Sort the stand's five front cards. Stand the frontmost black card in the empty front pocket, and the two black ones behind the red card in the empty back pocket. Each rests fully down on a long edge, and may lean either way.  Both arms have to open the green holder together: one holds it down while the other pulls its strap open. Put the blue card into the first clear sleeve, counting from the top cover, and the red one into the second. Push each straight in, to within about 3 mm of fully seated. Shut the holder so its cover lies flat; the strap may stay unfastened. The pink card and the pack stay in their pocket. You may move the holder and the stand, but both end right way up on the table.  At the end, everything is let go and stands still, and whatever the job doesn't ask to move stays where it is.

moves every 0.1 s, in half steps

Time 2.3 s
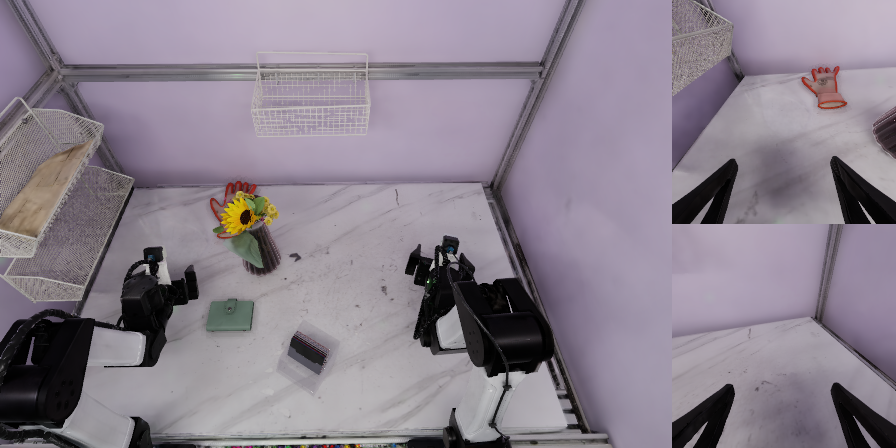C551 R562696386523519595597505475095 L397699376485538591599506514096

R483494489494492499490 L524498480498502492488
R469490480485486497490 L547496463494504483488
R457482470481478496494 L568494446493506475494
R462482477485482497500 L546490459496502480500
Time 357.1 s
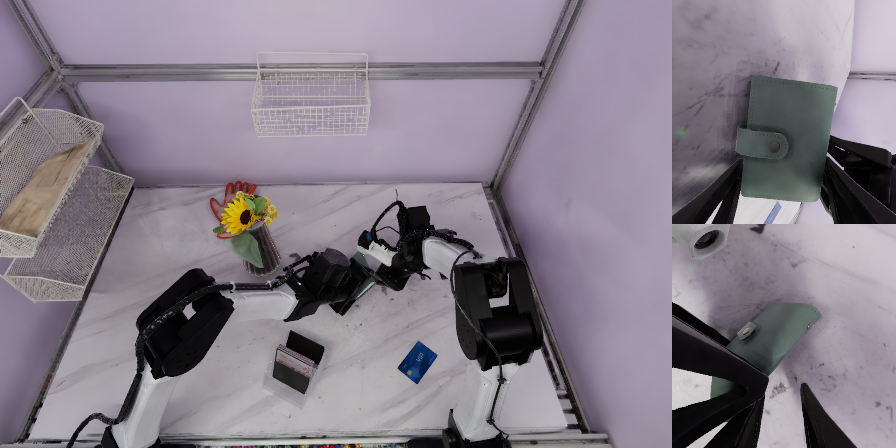C551 R524711377458587526552500585034 L514712372560564547549423542080

R483506489497496503500 L503498485496504499490
R483504489497496503500 L503498485496504499490
R483504487497496503500 L503498487
R485504489497496505500 L504498489
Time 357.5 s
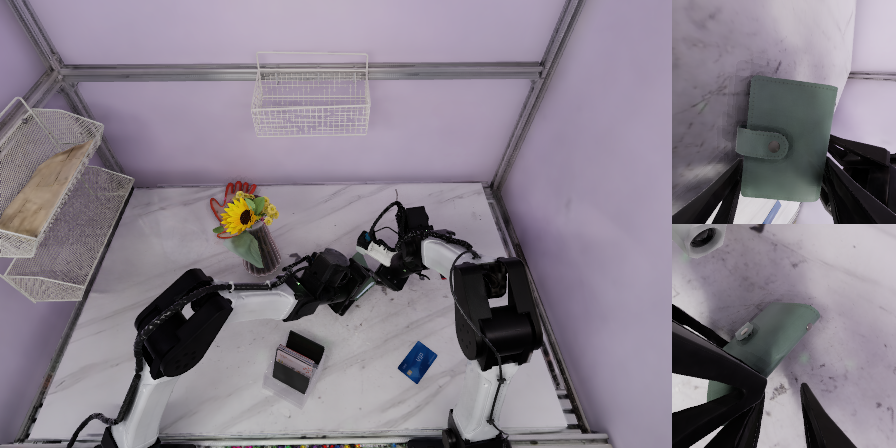C551 R523712377458587526552500585033 L513712371560565547549424543080

R485504489497496505500 L506500490
R485502489497496505500 L506498490
R487502488495496505500 L507498492
R487502488495496503500 L507498492
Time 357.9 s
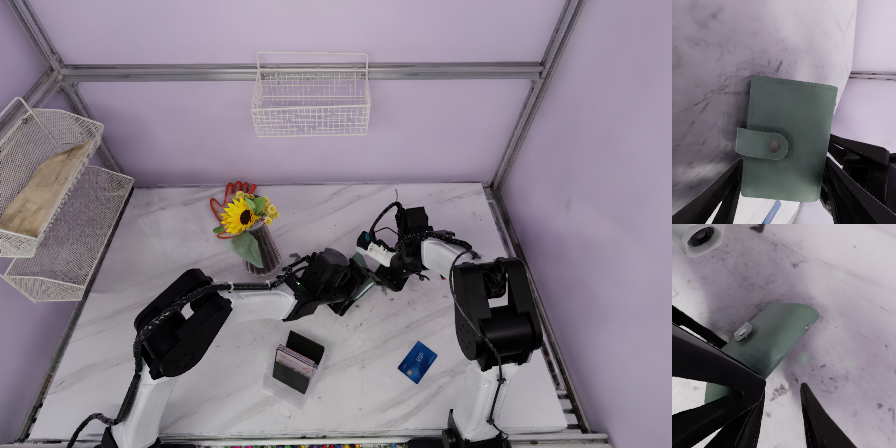C551 R523712377458587526552500585033 L513712371560565546549424543080

R488502490497496503500 L505500493
R488502490497496503500 L505500495
R490502490497496503500 L505500495
R490502492497496505500 L507500494
R490502490497496505500 L505500495
R490502490497496505500 L505500495
R490500492497496505500 L505500497
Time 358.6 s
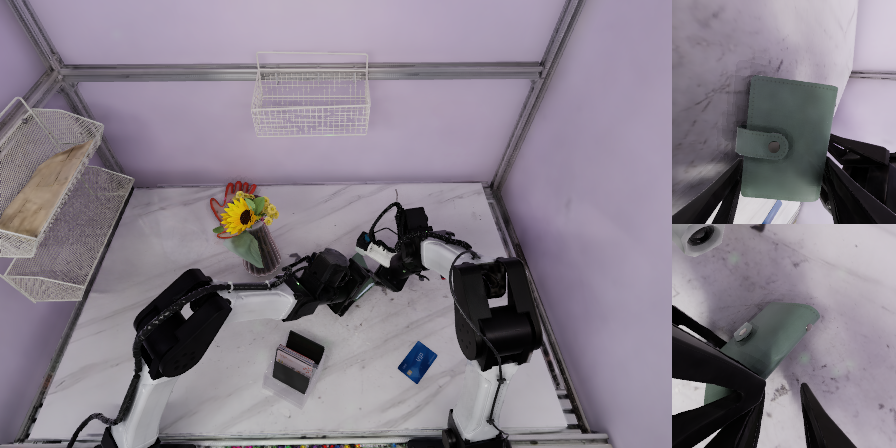C551 R523712377458587526552500585033 L513712371560565546549424543080

R488500492497496505500 L505498497
R490500492497496505500 L505498497
R490500492497496505500 L505498497
R488500492497496505500 L505498497
R488500492497496505500 L505498497
R507492496497496505500 L505498497
R527486502497496505500 L505498497
R556482494497496505500 L505498497
R580478493
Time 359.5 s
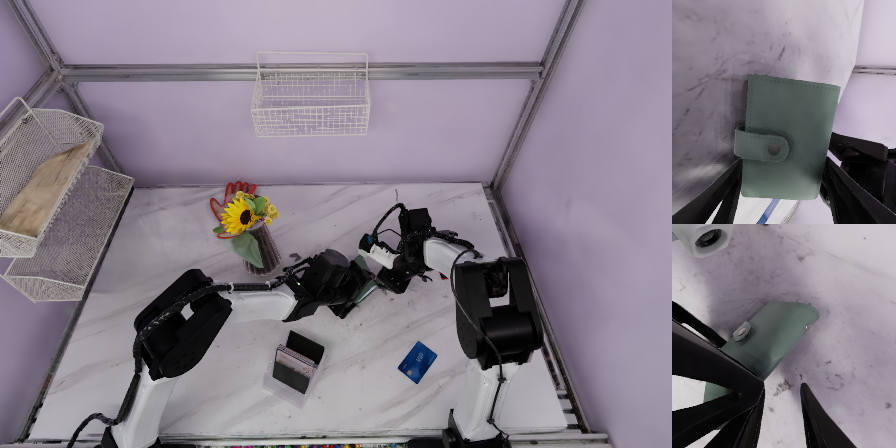C551 R525712375456587522550504586033 L515712368563566541549425544079

R575474498 L496498511505496503490
R591472497 L485496526510492506490
R598470491507500496500 L479496535511488506490
R600468489507502494500 L481496535511488506490
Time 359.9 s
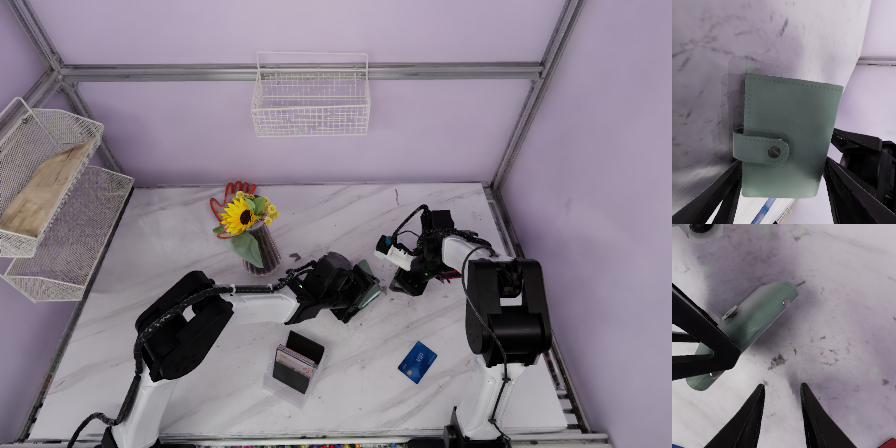C551 R535713372453586519550508586033 L517712365565566539549425545079

R607464485509502494500 L484490530515498513490
R608460481511500494500 L486482528517506523490
R599460483511500494500 L487478527520510524490
R588464483509500494500 L492474528522516528490
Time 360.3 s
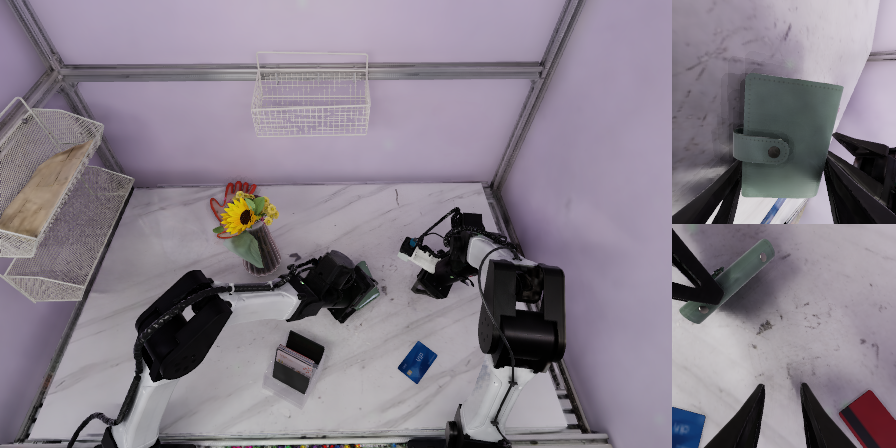C551 R547711370454586521551507586033 L515714365560572537558430541079

R574466484509498494500 L500468529527522529490
R557466490509498494500 L507470531530528532490
R546466496509500494500 L515472532532532534490
R535466503509502494500 L516480527532534534490
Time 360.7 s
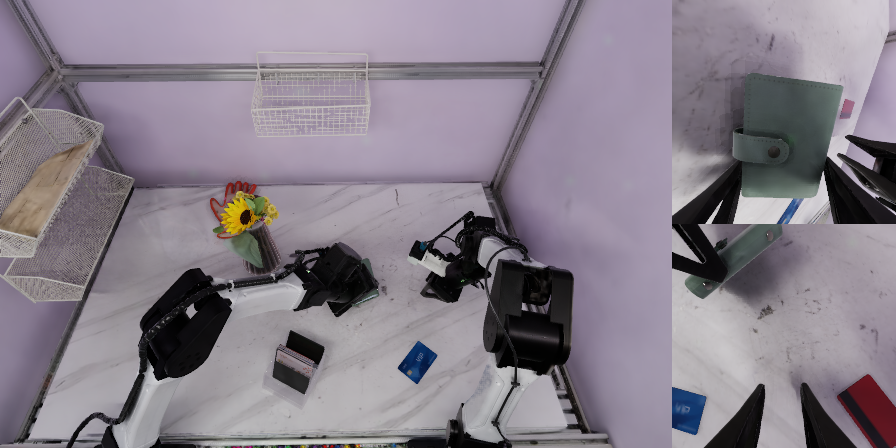C551 R551711368453586519549507587033 L514713366552579534574439529079

R534466505509504494500 L513486524532534536490
R534466507511504494500 L516488519532536536490
R534466507511504494500 L520486518532536536490
R530470508509504494500 L521482522532538534490
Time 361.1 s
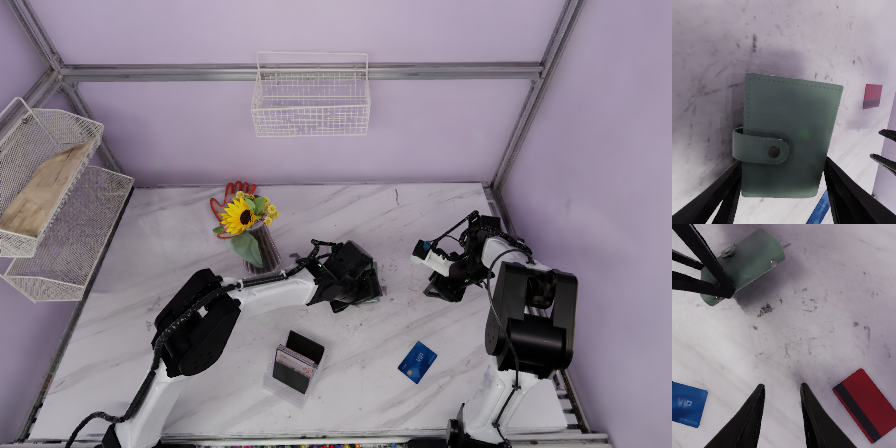C551 R553709368453586522550505587033 L515715366542585532588453510079

R522480507507502494500 L520480524532536534490
R511492506 L518480525532536534490
R507500503 L517482523532536536490
R507500503 L517484523532538536490
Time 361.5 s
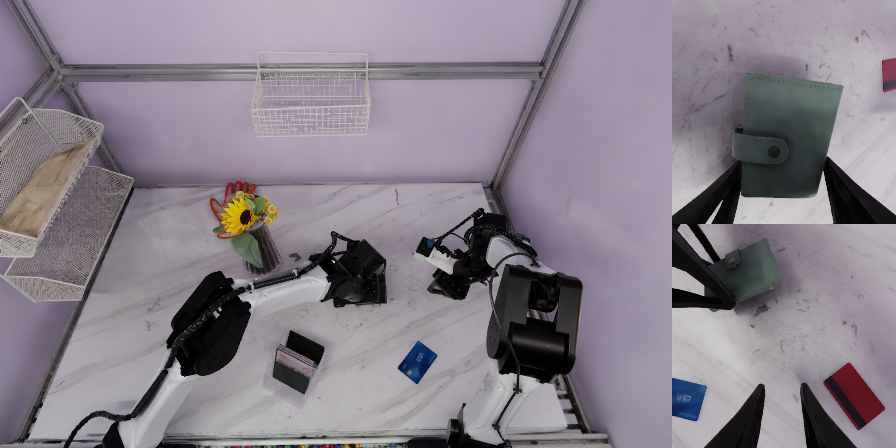C551 R555707368454586524550503587033 L516716366532589532595469491079

R505500503 L517486523530538536490
R504500501 L515486523530536536490
L515484523530536536490
L513488522529532531490
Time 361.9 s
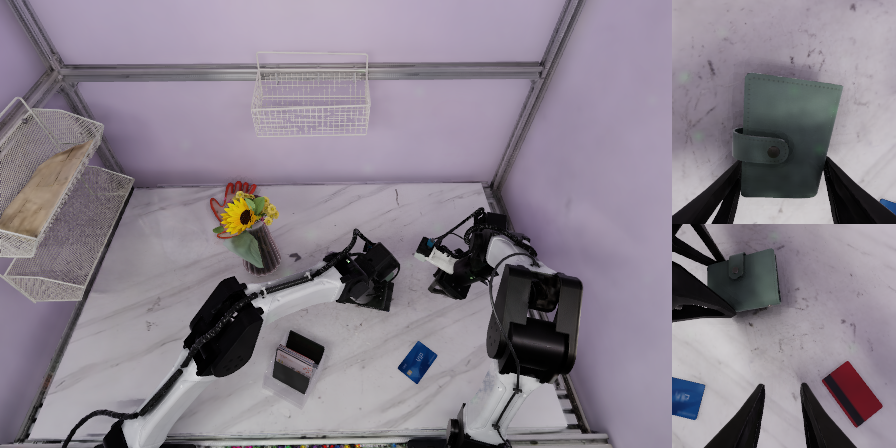C551 R555707368455586524550502587033 L517718366522592534595488472079

L513492524526526525490
L509490525522518516490
L512488528520510506490
L512492528519506502490
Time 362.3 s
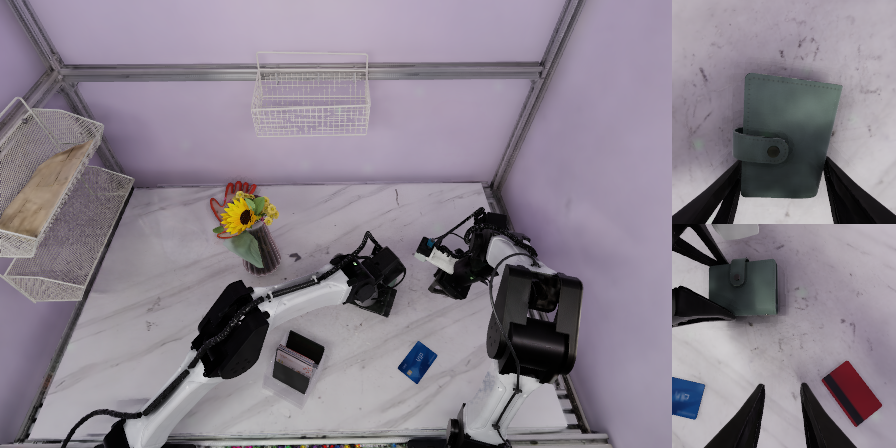C551 R555707368455586524550502587033 L517719365517592535593497464079

L512498528516504501490
L512498528516502499490
L512502528516502499490
L512506528516502499490
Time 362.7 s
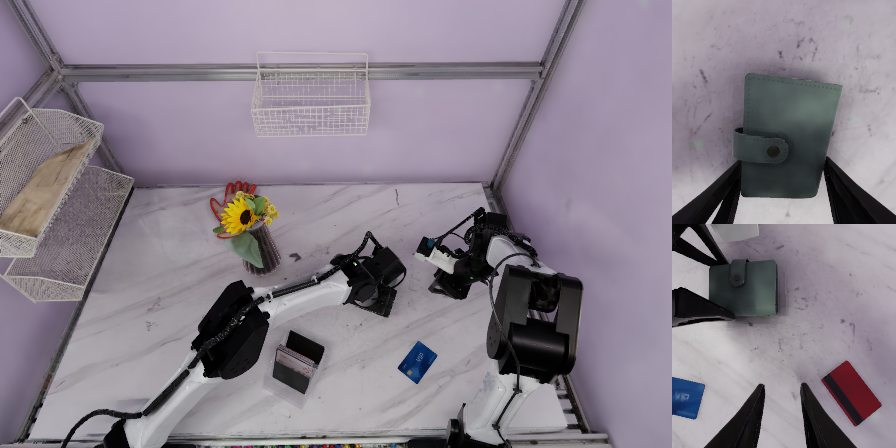C551 R555707368455586524550502587033 L517719365517592535593498463079

L512504528516502499490
L512506526516500499490
L512506526516500499490
L512504526516500499490
L512506526514500499490
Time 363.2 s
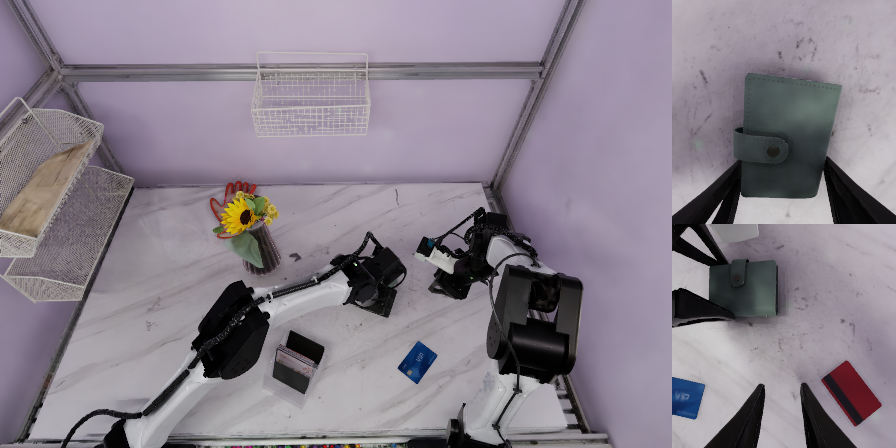C551 R555707368455586524550502587033 L517719365516592536593498462079

L512506528514500497490
L512504526514500497490
L511504524512500497490
L511504520509500496490
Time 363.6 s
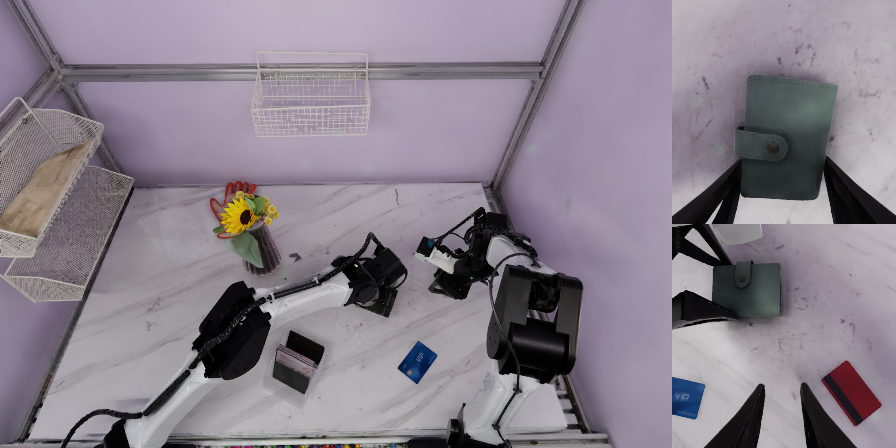C551 R555707368455586524550502587033 L518719367516591539592500462079

L508502517507500496490
L506500511
L505500505
L504498499
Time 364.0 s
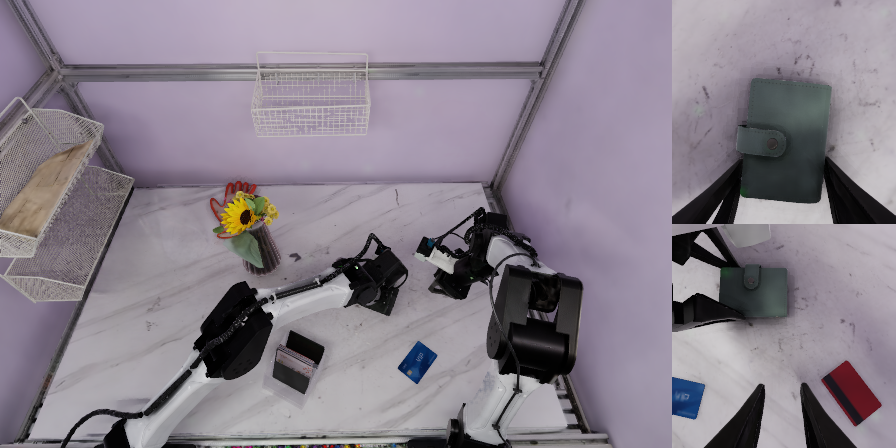C551 R555707368455586524550502587033 L519720369517589542592500462079

hold
L501498496
hold
hold
L501498496
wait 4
L500500498
L500504498
L500502498
L501504496
L501504496
L501502496
L500502498
L500504498
L500504498
L501502496
hold
hold
hold
L498502500500500500518
L498502498500500500518
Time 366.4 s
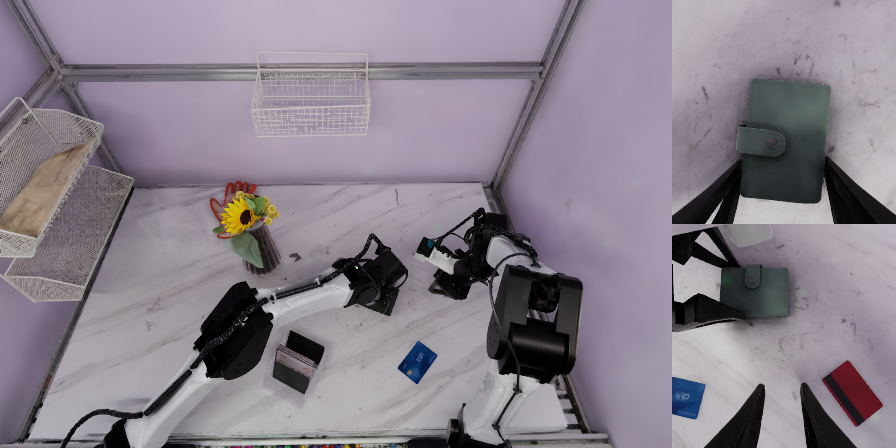C551 R555707368455586524550502587033 L519720368518589542592499461087

L498502498500500500516
hold
hold
L496498501
L496498501
L496498499
L496498499
L496498499
L496498499
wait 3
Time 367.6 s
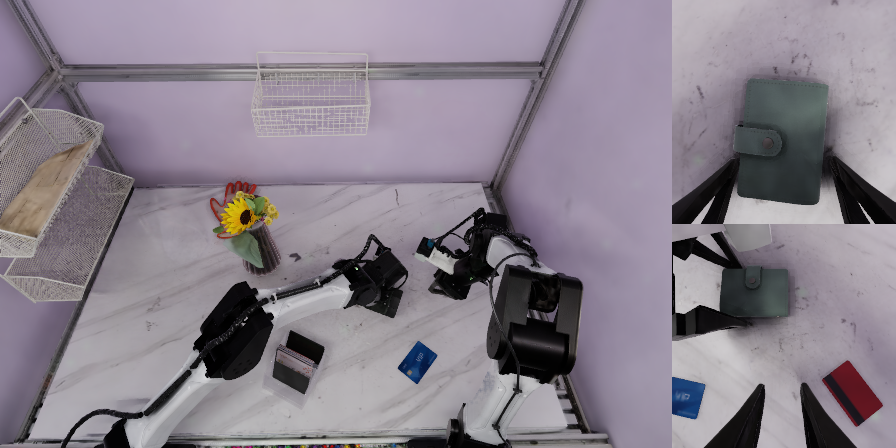C551 R555707368455586524550502587033 L520720368519589542592499461095

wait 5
L496474499
L496448499
L494442499496490491487
L494434501493482479487
L498434509492474465478
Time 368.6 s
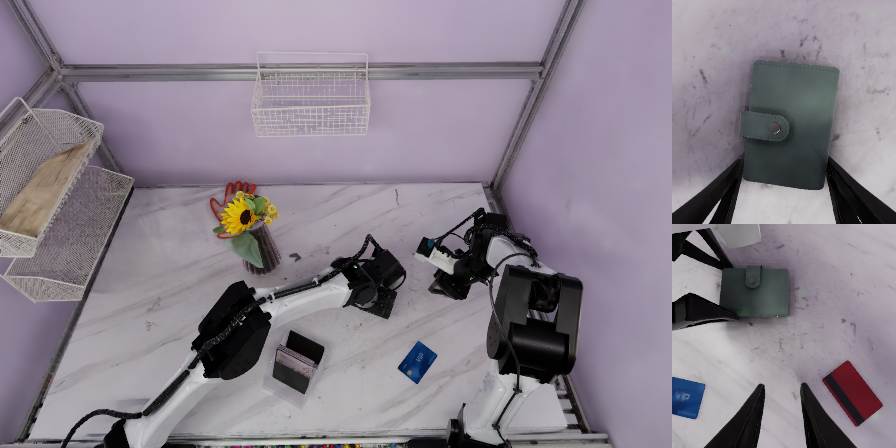C551 R555707368455586524550502587033 L516720365516592537593498464081

L503432516494466454485
L511430524494462446475
L520430526498460441475
L526432527497460439461
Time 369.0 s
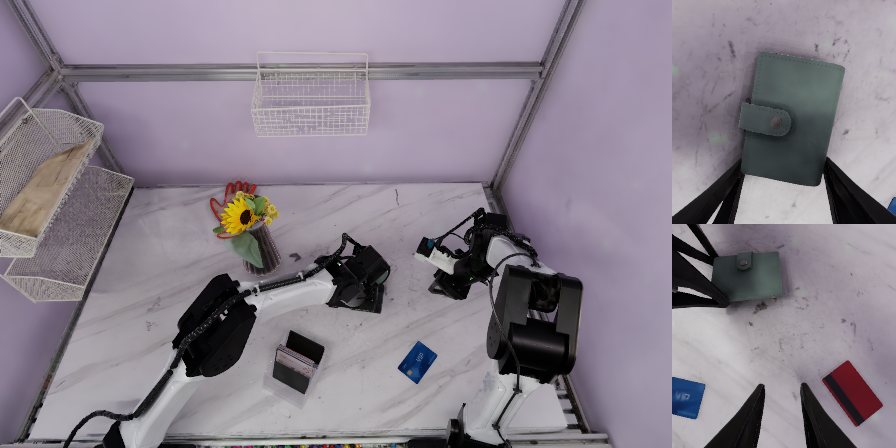C551 R555707368455586524550502587033 L512719365523592533597482482078

L526434527497462439461
L528436527497462439460
L525436523495462440490
L525440521496462442490
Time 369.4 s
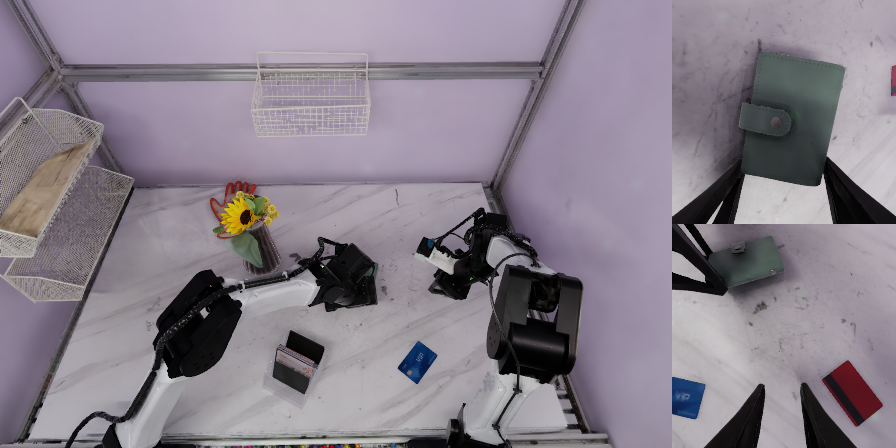C551 R555707368455586524550502587033 L510717365535587533593462502078

L523442520494462442490
R471504506 L525446521494462442490
R441506513 L527452521492464442490
R443506512 L529454518496474454490
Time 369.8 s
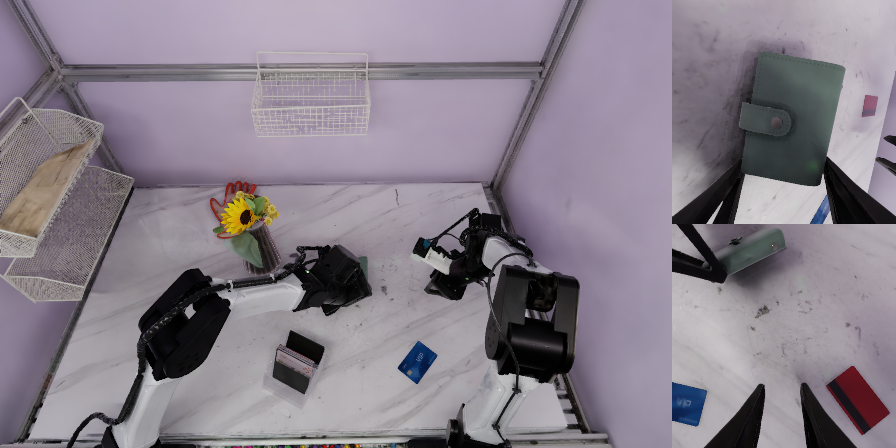C551 R551708368454586523549503587033 L508715366545582537582446521078

R432504517 L532464518496474454490
R433504521502506498500 L536472517494474454490
R451504519502506498500 L534474517497478460490
R441504519501506496500 L532482514495478460490
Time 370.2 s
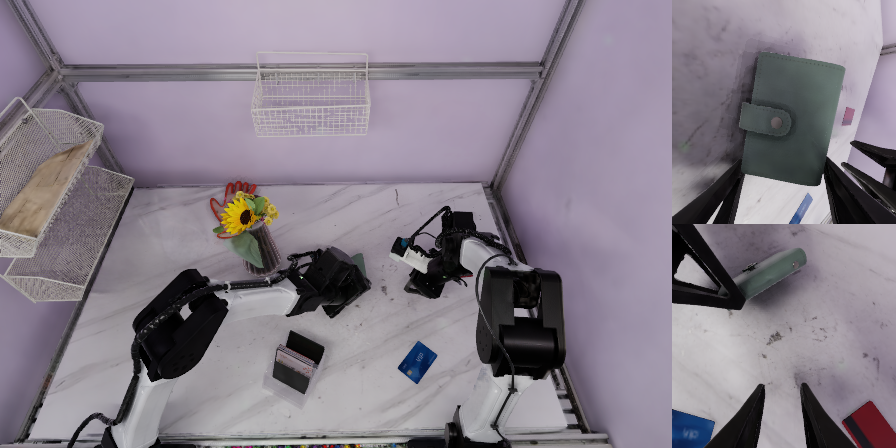C551 R540709370453586522548504588033 L510714367552575540569435532078

R437506522501506496500 L528490514493476459490
R500500500500500500500 L500500500500500500490
R500500500 L500500500500500500490
R516500501 L497502497499504506490
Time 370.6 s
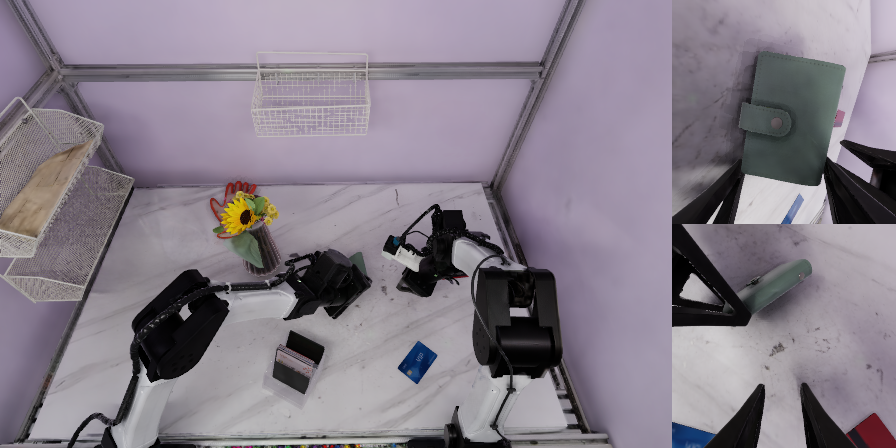C551 R537708371453586523549504587033 L511714368555572542564431535078

L497502497499502504490
R491502498 L497502497
R491500498 L497502497
R516500497500498498500 L499492496502512518490
R540500493 L499484496504520530490
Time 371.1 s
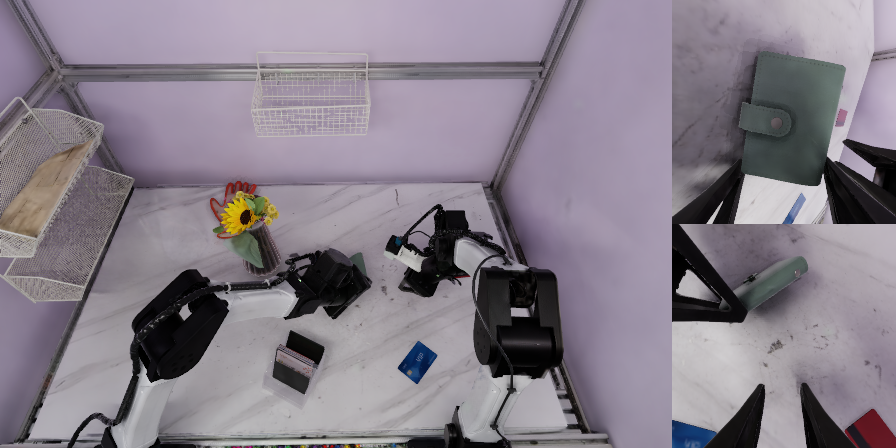C551 R538709370454586522549504587033 L510714367553575540568435533078

R559500491499500496500 L503484495508528539490
R574498492 L511484504514530538490
R560496495502500498500 L522486507520532537490
R544496497 L528490506522532536490
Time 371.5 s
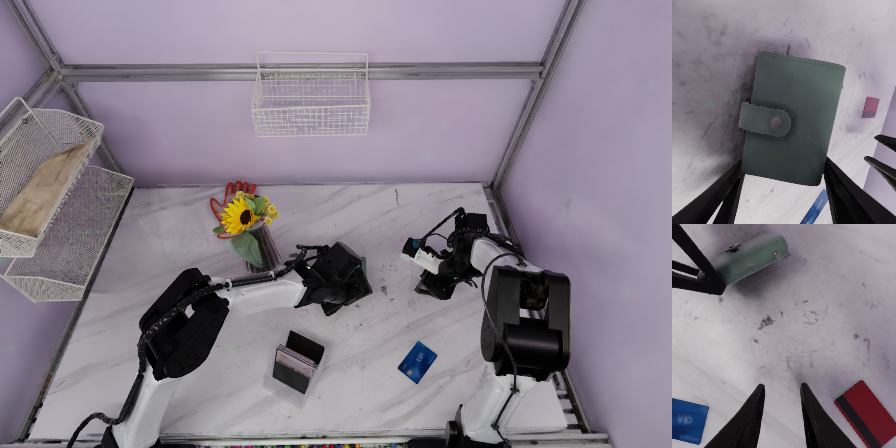C551 R548709369455587523551503586033 L509715365541585533584451522078

R521494502 L530490506523532538490
R509494504 L529486510524532536490
R506494507 L528484514524532536490
R504494507 L526486515524532536490
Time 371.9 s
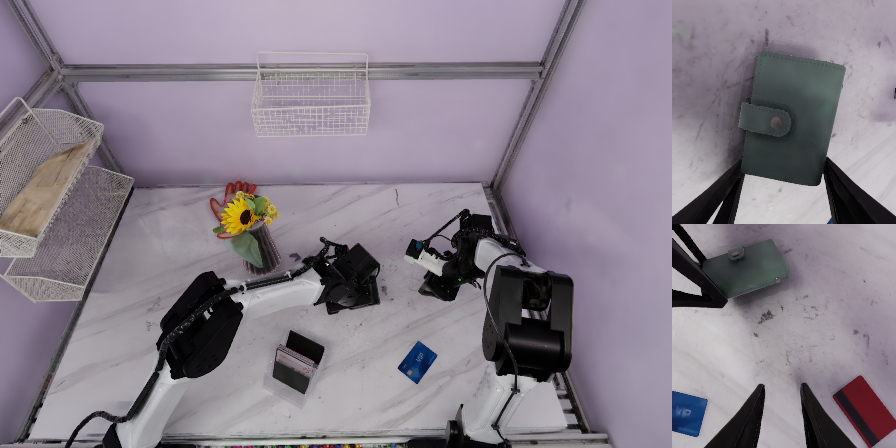C551 R550709368455587523549503587033 L511716363528591532595469505078

R506494509 L526486515525532538490
R506494509 L523488513525532538490
R506494507 L523490511525532538490
R503498505 L523490511525532538490
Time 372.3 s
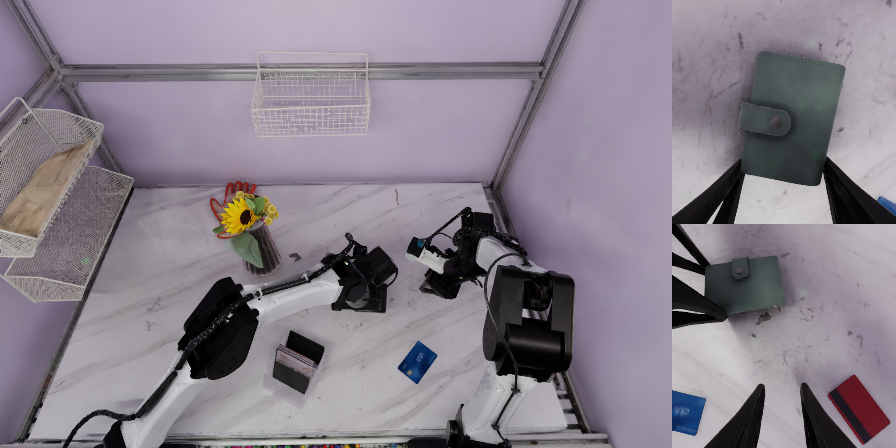C551 R550708369455586524549502587033 L513717362515593533598489486078

L521494514521528532490
L519496514520524528490
R500504500 L514492515518516517490
R500506498 L514494517516510507490
